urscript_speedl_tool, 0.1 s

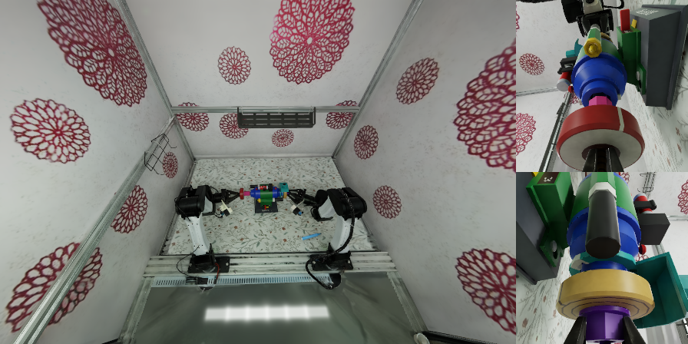R 186 772 490, -90 2 43, -1 -100 3, 26. L -123 775 480, 98 -1 19, -3 99 17, 7. Camera 878, 0 76 65, 100 0 0

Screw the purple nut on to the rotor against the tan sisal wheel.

speedl(in_tool([0.000, 0.000, 0.000, 0.00, 0.00, 0.00]), a=5) # right
rq_move(255) # right
speedl(in_tool([0.004, 0.019, 0.000, -0.01, -0.01, -0.02]), a=5) # left
rq_move(255) # left
